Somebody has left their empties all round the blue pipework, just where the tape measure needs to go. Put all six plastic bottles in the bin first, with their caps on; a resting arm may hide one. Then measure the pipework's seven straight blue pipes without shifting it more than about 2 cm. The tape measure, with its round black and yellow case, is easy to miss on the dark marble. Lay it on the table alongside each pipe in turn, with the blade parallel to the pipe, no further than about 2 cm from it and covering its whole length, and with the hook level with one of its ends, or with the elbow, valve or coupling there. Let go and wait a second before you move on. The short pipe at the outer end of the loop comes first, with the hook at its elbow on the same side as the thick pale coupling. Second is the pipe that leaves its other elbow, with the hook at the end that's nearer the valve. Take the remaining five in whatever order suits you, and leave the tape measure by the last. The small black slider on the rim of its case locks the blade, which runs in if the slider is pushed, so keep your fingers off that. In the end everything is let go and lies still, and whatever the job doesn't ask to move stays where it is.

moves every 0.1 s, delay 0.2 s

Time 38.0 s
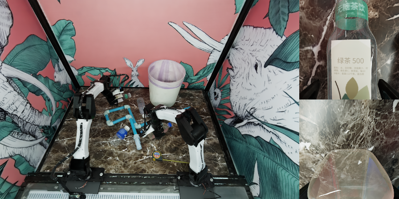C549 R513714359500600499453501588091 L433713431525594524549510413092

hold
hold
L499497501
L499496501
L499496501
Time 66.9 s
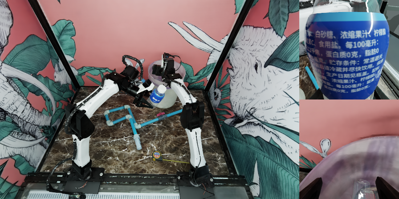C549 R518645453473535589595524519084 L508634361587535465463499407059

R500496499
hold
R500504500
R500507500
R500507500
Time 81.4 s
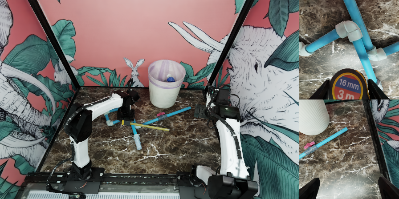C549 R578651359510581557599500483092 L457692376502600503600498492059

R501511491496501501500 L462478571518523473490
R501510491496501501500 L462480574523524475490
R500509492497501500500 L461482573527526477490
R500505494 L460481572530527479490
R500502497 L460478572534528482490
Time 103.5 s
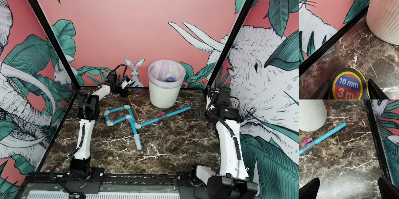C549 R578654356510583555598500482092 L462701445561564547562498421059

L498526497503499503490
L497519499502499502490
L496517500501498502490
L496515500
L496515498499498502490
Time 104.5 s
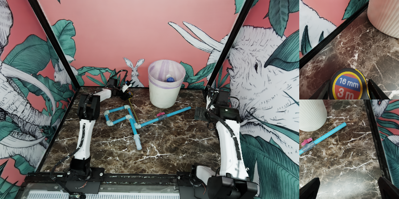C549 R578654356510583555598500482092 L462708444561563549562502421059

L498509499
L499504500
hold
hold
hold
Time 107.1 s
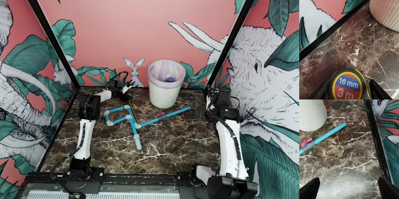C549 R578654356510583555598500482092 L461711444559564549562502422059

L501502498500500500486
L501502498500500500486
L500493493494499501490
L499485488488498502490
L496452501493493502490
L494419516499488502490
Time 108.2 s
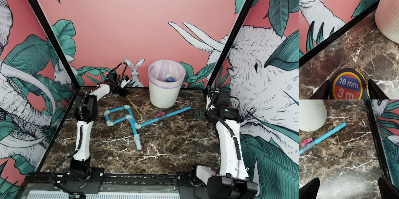C549 R578654356510583555598500482092 L455690436543573553578500437059

L443481444498459503490
L442481446502458503490
L442477448505458503490
L442473448509458504490
L441474448510458504490
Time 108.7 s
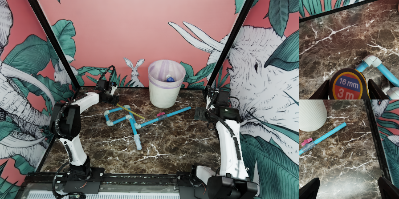C549 R578654356510583555598500482092 L435688406512582557597502477059

L441478446511458504490
L441481444512458505490
L440485442513458505490
L439486441514458505490
L443490446518460503490
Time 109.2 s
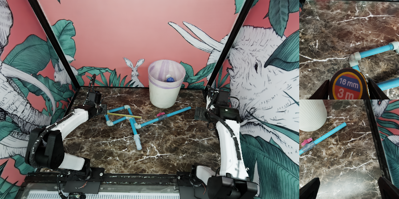C549 R578654356510583555598500482092 L415683379478575563596507526059

L448493452521463502490
L459514462516470502490
L468529474512477502490
L478534485505484502490
L484529491502489502490
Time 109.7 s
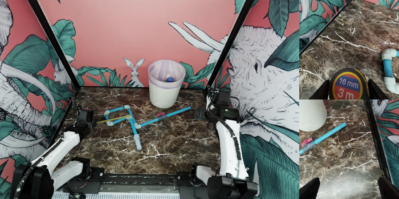C549 R578654356510583555598500482092 L401693360456567560583504556059

L489508502505492502490
L490495507507493503490
L490488508507494503490
L491488506506494503490
L491490504505494503490
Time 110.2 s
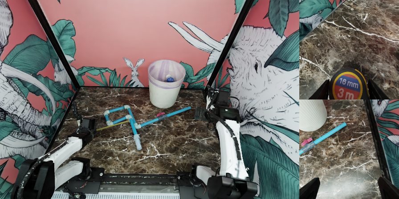C549 R578654356510583555598500482092 L399700358454568558581504559059

L491491503504494503490
L492492503503495502490
L494494503502497501490
L497494503
L500495503
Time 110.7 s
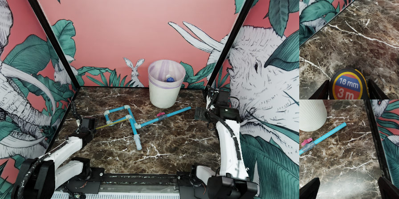C549 R578654356510583555598500482092 L397699358450565557578505562059

L501495503
L501496503
L501496503
L501498502
hold
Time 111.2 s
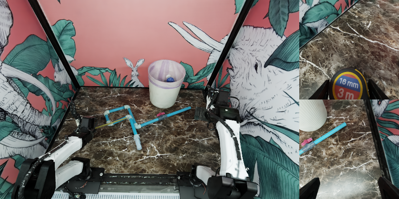C549 R578654356510583555598500482092 L397698359450564558578504563059

hold
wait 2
L500502504505500499490
L500504509510499497490
L499518506507499498490
L500535499501499498490
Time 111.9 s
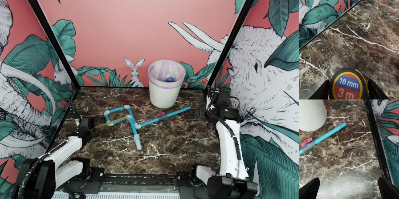C549 R578654356510583555598500482092 L397696361450562561577500563059

L501540494497500499490
L501534494498500499490
L501524495500500499490
L501519495500500499490
L501514494
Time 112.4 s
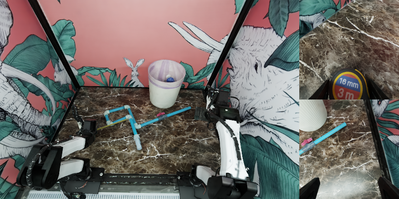C549 R578654356510583555598500482092 L396708360449564558577502564059

L501511494
L501509493
L501509492
L501510491
L501510491
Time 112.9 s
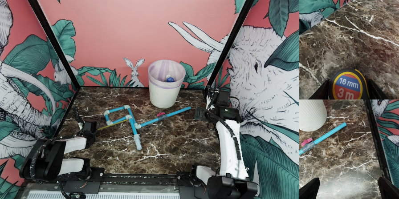C549 R578654356510583555598500482092 L397709361450563559577501564059

L500509492
L500506495
L501503498
hold
hold
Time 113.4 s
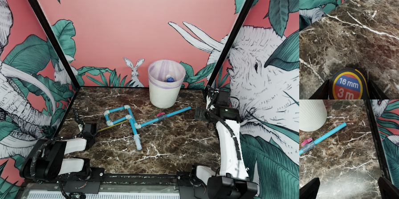C549 R578654356510583555598500482092 L396711359449564558576502564059

hold
hold
L500500500499501499526
L500500500499501499526
L501500500499501500519
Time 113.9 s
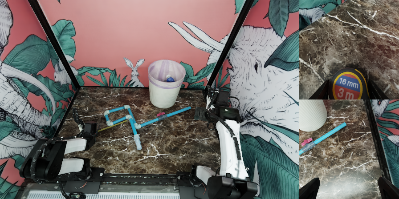C549 R578654356510583555598500482092 L396711359449564558576502565065

hold
hold
hold
hold
hold
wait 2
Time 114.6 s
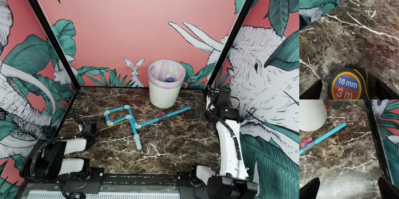C549 R578654356510583555598500482092 L397711359450564558577501564084

hold
hold
hold
hold
hold
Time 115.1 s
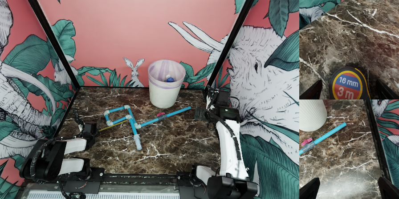C549 R578654356510583555598500482092 L397711358450565557577503564084

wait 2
L500495486490502501500
L501490470480504502500
L504465479479512503500
L507449488479519504500
L507464490470528507500
L505486487461534509500
L505513483453540510500
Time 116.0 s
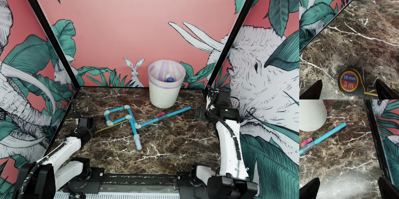C549 R578654356510583555598500482092 L398690359455567559585511552084

L507522483451545508500
L509521487456549504500
L510516490461552500500
L511514493466554495500
L512515494469556491500
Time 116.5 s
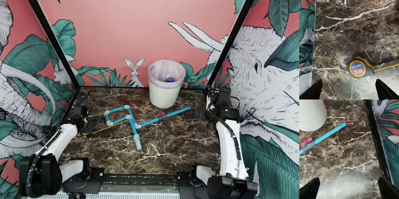C549 R578654356510583555598500482092 L397694356472590534593534487084

L512515495474557487495
L512515496479557484495
L510515497484553482500
L507515498488549481500
L506514497492538483500
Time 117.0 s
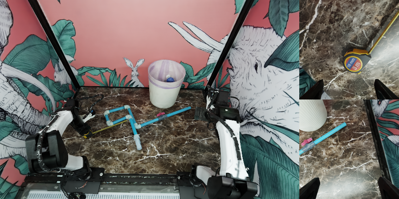C549 R578654356510583555598500482092 L396697357495599516572515432080

L505512496495529485500
L509507494497519489500
L510504494498511491500
L511503494498506493500
L510503494498503493500
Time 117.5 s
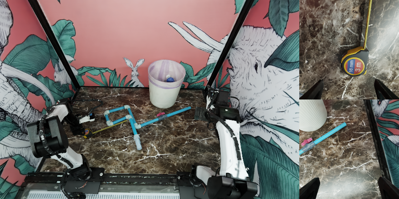C549 R578654356510583555598500482092 L394701358510599510545505411080

L509503494497501494500
L509503494497500494500
L507503495497499495500
L505502496498499496500
L503501498
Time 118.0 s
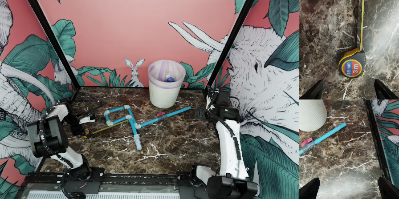C549 R578654356510583555598500482092 L396701357513599508543502410080

L501501499
hold
hold
hold
hold
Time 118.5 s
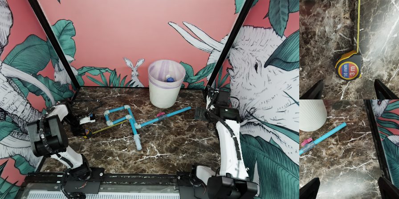C549 R578654356510583555598500482092 L397701357516598507544500410080

L497510505502500502500
L494520510504500503500
L496529506502500502500
L499535499499500501500
L501529496
L500522496499500501500
L500513498
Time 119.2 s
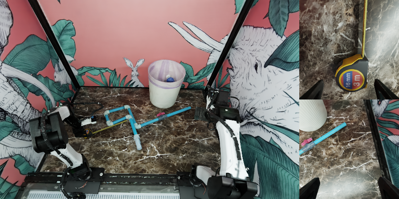C549 R578654356510583555598500482092 L396711357516598507544499410080

L499508499
L500506497
L500505496
L501505495
L501505495
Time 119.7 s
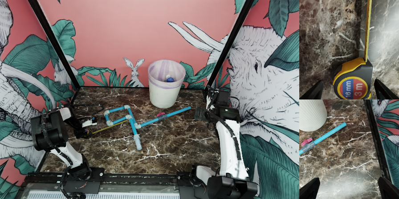C549 R578654356510583555598500482092 L396712358515598508544501410080

L501504496
L500503498
hold
hold
hold
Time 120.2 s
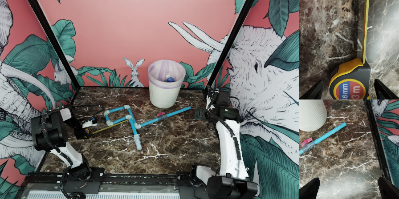C549 R578654356510583555598500482092 L396713357515599508544500410080

hold
hold
hold
hold
L500500499500500499460
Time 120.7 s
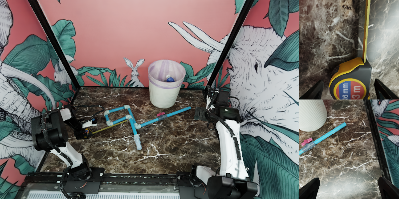C549 R578654356510583555598500482092 L396713357514599507544500410080

L500500499500500499460
L500500500500501499477
L501500501500501500484
L501500501500501500484
L501500500500501500484
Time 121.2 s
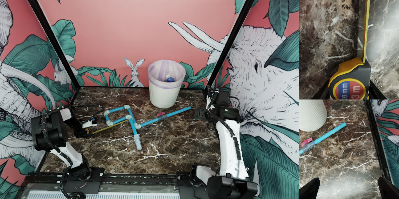C549 R578654356510583555598500482092 L396714357515599507544500410054

L505491490497500497490
L510482479494500495490
L514464474495494492490
L514448474498488491490
L515440476502473492490
L518440475502461493490
L536450472498456496490
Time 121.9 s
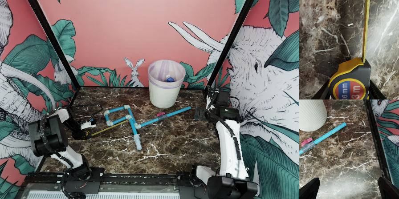C549 R578654356510583555598500482092 L399701348518598506556495417054

L551460470495455497490
L568471470494460499490
L572480468493462500490
L572484470493465502490
L570486474495465504490
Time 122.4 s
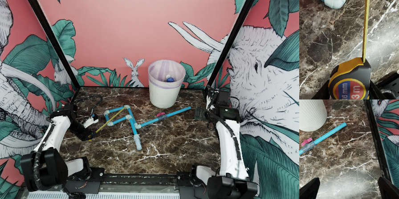C549 R578654356510583555598500482092 L419688338516598511580494440054

L570488476496462506490
L573485480500459507490
L576483485505453506490
L578483486509449505490
L577487485512444502490
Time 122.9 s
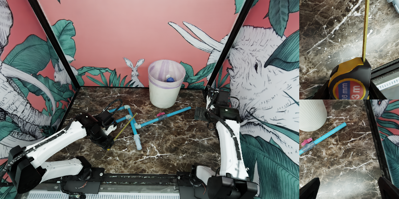C549 R578654356510583555598500482092 L448686324504600502591497459054

L576489485514442498490
L573497488513444493490
L571503491512448489490
L548518497509459491490
L530530501508469494490
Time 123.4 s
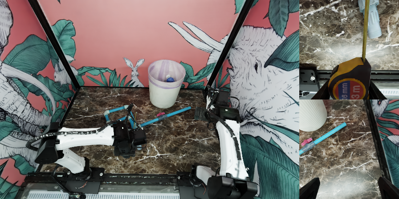C549 R578654356510583555598500482092 L477688313496599510600504508054

L511530504506480498490
L499528504505488501490
L498515505504493500490
L500504505505496499490
L502497506505498498490
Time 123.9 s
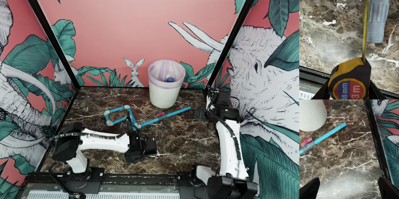C549 R578654356510583555598500482092 L482701312493599511594503533054

L501496505505498499490
L499496505504499500490
L498496505504499500490
L498496504503499500490
L498496503
